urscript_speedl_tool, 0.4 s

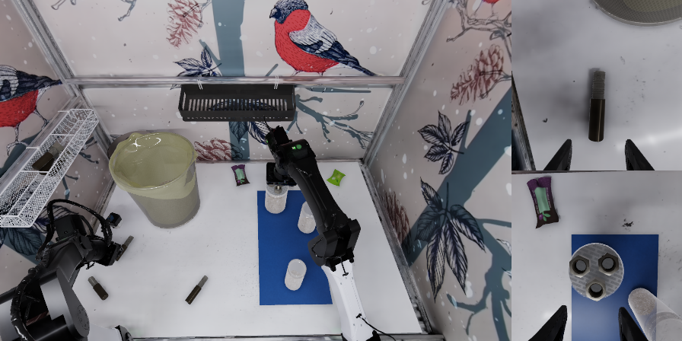R 83 696 576, -4 92 39, 100 4 -1, 49. L -471 821 383, 2 89 46, 95 13 -29, 48. Camera 894, 0 75 67, 100 0 0

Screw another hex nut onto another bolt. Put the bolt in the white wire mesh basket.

speedl(in_tool([0.000, 0.000, -0.001, 0.00, 0.00, 0.00]), a=5) # right
rq_move(121) # right
speedl(in_tool([-0.001, -0.001, 0.000, 0.00, 0.00, 0.00]), a=5) # left
rq_move(125) # left
